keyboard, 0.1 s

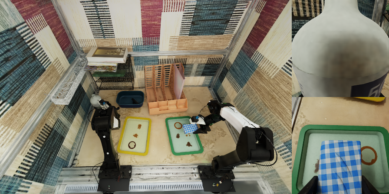R 291 753 388, -66 75 -5, -9 -2 100, 59. L -384 741 586, -82 -6 57, 58 -2 82, 66. Camera 882, -2 75 67, 100 3 0

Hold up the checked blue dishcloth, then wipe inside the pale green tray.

R> x41 L> z25
